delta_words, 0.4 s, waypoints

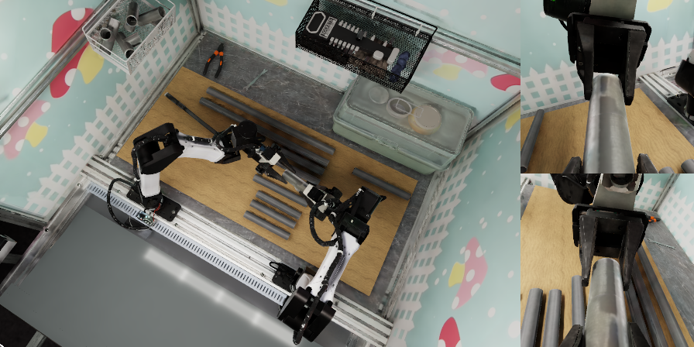R 142 982 286, -68 32 66, 59 -29 75, 33. L 88 1004 337, 77 3 -64, -63 17 -75, 33. Camera 1206, 0 95 32, 100 0 0

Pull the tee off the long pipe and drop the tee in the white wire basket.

R down 1 away 1 tipaway 0 open 20 L right 2 up 6 away 1 tipright 1 close 33
